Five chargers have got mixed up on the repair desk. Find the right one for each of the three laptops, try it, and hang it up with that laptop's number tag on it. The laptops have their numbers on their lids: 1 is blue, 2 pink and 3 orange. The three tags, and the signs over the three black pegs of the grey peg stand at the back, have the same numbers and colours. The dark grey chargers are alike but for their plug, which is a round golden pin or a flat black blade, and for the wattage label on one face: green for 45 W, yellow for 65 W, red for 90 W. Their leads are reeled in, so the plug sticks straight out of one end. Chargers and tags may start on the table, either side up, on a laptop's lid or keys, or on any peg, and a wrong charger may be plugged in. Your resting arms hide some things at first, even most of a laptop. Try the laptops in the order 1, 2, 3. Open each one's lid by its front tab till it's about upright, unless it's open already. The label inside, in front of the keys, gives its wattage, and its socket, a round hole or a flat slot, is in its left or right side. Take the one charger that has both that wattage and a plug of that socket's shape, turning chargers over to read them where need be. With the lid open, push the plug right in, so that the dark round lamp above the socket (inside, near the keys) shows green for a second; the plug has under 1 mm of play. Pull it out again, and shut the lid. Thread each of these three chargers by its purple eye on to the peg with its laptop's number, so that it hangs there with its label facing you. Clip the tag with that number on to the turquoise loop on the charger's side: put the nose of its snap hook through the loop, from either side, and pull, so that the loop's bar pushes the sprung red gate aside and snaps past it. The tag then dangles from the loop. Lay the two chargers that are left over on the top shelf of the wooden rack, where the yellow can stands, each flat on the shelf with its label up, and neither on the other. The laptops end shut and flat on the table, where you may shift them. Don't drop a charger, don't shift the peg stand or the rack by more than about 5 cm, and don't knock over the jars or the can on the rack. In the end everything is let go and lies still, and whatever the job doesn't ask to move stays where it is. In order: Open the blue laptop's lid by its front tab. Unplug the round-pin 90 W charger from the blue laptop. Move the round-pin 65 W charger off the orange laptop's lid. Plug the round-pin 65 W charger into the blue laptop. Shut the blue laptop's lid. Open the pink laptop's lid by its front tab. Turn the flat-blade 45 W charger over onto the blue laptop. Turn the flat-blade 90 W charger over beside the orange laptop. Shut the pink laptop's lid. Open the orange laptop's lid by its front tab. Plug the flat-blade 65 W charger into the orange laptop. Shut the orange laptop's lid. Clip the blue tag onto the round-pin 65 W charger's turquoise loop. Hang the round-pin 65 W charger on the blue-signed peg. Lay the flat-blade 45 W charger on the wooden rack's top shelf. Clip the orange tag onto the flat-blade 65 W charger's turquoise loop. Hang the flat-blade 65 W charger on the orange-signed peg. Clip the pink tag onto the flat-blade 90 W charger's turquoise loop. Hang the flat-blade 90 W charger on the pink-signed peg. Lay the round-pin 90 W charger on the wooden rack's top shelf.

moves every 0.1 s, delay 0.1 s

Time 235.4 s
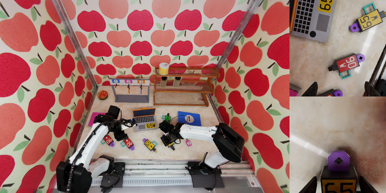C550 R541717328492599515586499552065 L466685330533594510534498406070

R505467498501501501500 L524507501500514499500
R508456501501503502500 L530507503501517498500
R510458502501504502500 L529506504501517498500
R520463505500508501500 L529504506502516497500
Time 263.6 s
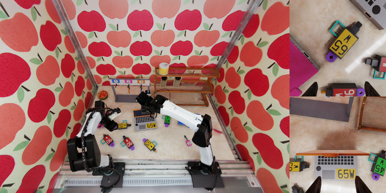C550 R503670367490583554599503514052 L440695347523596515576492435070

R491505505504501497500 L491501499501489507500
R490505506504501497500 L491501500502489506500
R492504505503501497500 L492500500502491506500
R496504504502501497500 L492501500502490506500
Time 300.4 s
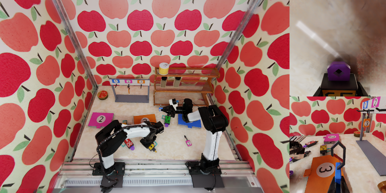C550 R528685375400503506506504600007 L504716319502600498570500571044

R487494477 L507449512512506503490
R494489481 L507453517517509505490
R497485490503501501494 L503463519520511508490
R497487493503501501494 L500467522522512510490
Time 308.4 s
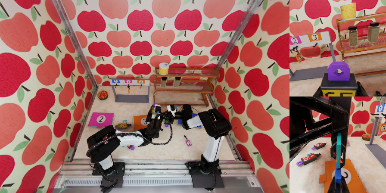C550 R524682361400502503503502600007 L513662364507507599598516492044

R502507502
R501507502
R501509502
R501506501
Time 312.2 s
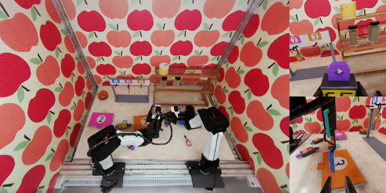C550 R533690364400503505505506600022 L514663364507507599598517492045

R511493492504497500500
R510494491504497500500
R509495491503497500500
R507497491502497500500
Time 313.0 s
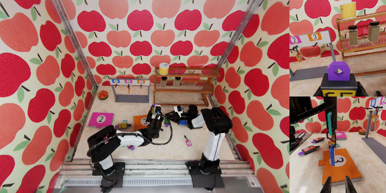C550 R537689364400503504504503600022 L514662364507507599598516492045

R501497492
R501497494
R501498496
hold
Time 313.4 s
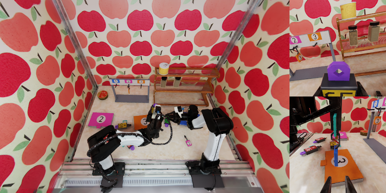C550 R538688362400503503503502600022 L514662364507507599598516492045

hold
hold
hold
hold
R499502500498507499540 L489501504
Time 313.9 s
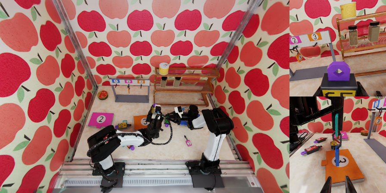C550 R538688361400503502502502600022 L514662364507507599598516492045

R499504499497513498540 L478502509499500499490
R499504500496517497529 L465504515
R499502504498518497509 L458509518498499499490
R497501507498518497505 L458514518
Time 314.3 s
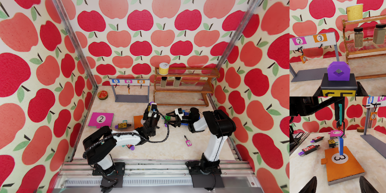C550 R539689359401505512512506599067 L506660367505506600599514494045

R498502508498514498500 L473514512498502499490
R498502508498515498500 L474513511498503499490
R499502507498516498500 L473511512498504498490
R499502505498517497500 L463511515498503498490
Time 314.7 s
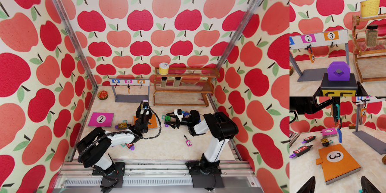C550 R539691359404509525526509596069 L495662371504507600599514495044

R499499506499514498500 L471510512498502498490
R500500508499515498500 L474511511498503498490
R501502507497516498500 L474513512497504498490
R501504505496518498500 L465514515497504498490
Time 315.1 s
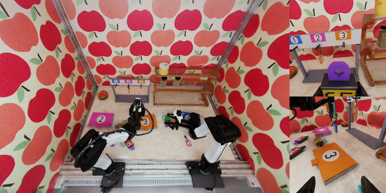C550 R538691359408513537538509592069 L483663376503508600599511497044

R501502506497515499500 L473512511497503498490
R502502507497516498500 L476513510497504499490
R502503508497517498500 L475514511497505499490
R502502506497518498500 L466516514497504499490
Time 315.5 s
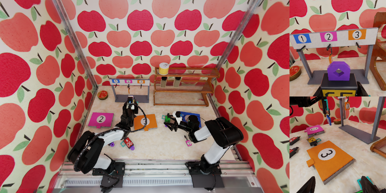C550 R538693359414517548550511586070 L472663381502508600600509497044

R502503506497515499500 L473514510497503498490
R504504507496516498500 L477511509498504498490
R505504507496517498500 L476511511498505497490
R504503505496518498500 L467512515497504497490
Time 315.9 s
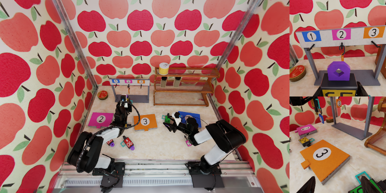C550 R538694358422521558561512578070 L460665386502510600600508498044

R504503505497516499500 L474513512497503498490
R505505506497517499500 L478513513497504497490
R506505506496518498500 L478512516498505497490
R505504504496519498500 L468509520499504497490
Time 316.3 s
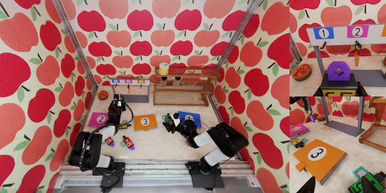C550 R538696358430526567571512569070 L448668389501513599600506498044

R506501505498517499500 L475505517500503497490
R508504505497519498500 L478502518501504497490
R509507505495522498500 L478501521501505497490
R507504504496520498500 L477502521501504497490
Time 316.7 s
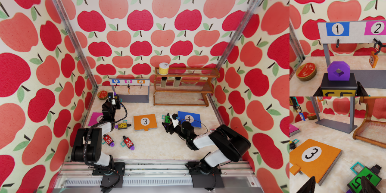C550 R538696358439529574579512560070 L439669393501514599600504499044

R508504505496524498500 L486504523501503497490
R510504507496527497500 L503504524501504498490
R508504507496530497500 L510504522501504498490
R510504508496532497500 L511503518501503499490
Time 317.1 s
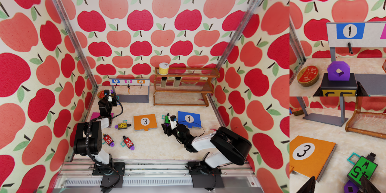C550 R539700356454537581589510545070 L433670400501514599600503498044

R512507507496533497500 L512502514501503499490
R514511505495534496500 L511503513
R515517502495534495500 L508504511
R516516501495532495500 L506505509
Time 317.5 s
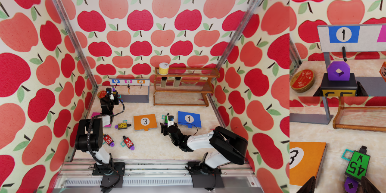C550 R538702356481544588598508518070 L437670404505514599600503495044

R515512500498526495500 L504505507
R516510500499523496500 L502503506
R513509499499521496500 L500503505
R510509499499520496500 L500504505
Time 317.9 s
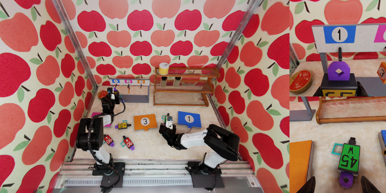C550 R541706356501549587600505497070 L438670404505514599600503494044

R507506499500517496500 L500504505
R508507497500516495500 L500504505
R509507497500515495500 L500503504
R507504498501512496500 L500501502
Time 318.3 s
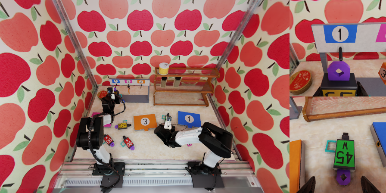C550 R541708356512552585599503485070 L438671405505514599600502495044

R507501499503509496500
R506499499504506497500
R503498500504504497500
R501497501504503497500
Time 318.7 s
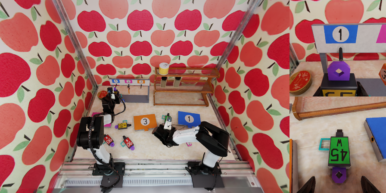C550 R543710355518553583598501478070 L438671406505513599600502495045

R500497501504502497500
R500497502504502498500
R500498502503501499500
R500498502
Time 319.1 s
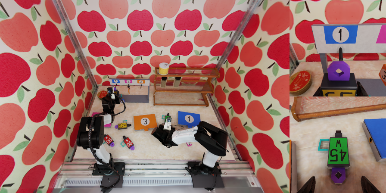C550 R543709355521551584597499476070 L438671406505513599600502495045

hold
hold
R498500500
hold
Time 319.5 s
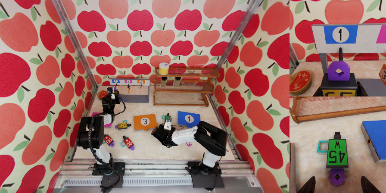C550 R543709356522550584597499476070 L438671406505513599600502495045

hold
hold
hold
hold
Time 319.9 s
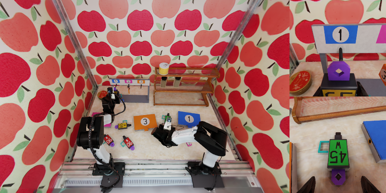C550 R543709356521549584597500476070 L438671406505513599600502495045

hold
hold
hold
hold
hold
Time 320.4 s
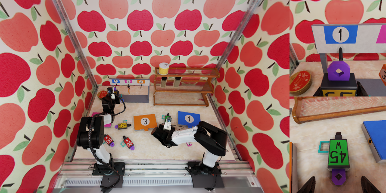C550 R543709356521549584597500476070 L438671406505513599600502495045

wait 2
L500501500
L501501501
L502501502
L503501503
L503500504
L502499503
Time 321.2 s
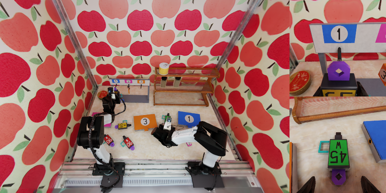C550 R543709356521549584597500476070 L439671406505513599600502494044

L500499502
hold
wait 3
L499499502
L500500503
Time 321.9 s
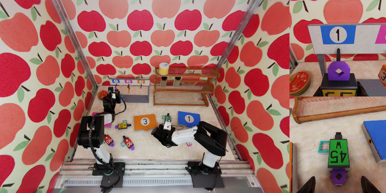C550 R543709356521550584597500476070 L439671407505513599600502495044

L500500504
L500501504
L500501504
L500501504
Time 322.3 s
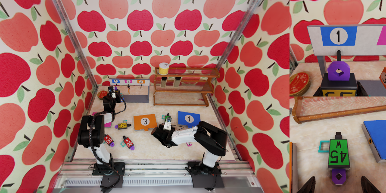C550 R543709356521550584597500476070 L439671408505513599600502495044

L500501504
L500502504
L501503505
L501503504
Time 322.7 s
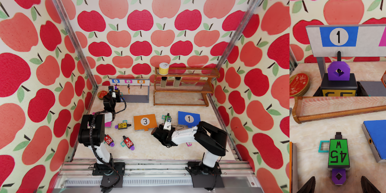C550 R543709356521550584597500476070 L439671410505514599600502495044

L501502503
hold
hold
hold
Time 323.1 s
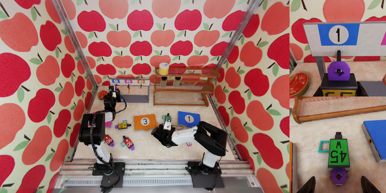C550 R543709355521550584597500476070 L439672410505514599600502495044

hold
hold
hold
L500498500
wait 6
L500499501
L500500502
L500501504
L500502505
L500502507501499500490
L501502508502499500490
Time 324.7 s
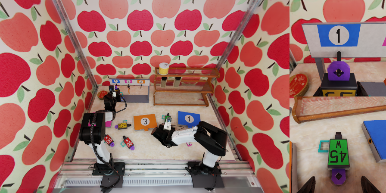C550 R543709355521550584597500476070 L439672412505514599600502495044

L501501506
L500500506503500500490
L499499507503500500490
L500499507503500500490
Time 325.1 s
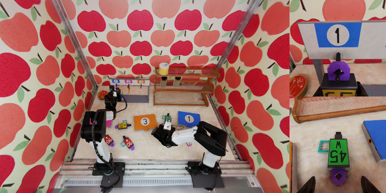C550 R543709355521550584597500476070 L439673414504511599600502495044

L499499506
L499498504503500500490
L500498503
hold
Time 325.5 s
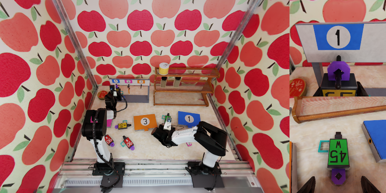C550 R543709355521550584597500476070 L439673416504509600600502496044

hold
hold
hold
hold
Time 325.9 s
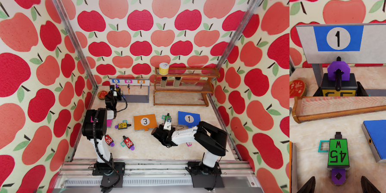C550 R543709355521550584597500476070 L439673416504508600600503496044

hold
hold
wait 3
L500501500499500500522
L499501500499499500522
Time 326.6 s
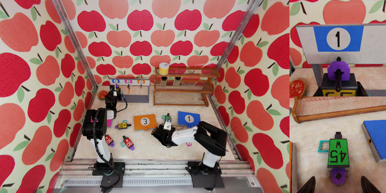C550 R543709355521550584597500476070 L439673416504508600600503496045

L499501500499499500520
L500506498
L500509498497500500500
L500509498497500500500
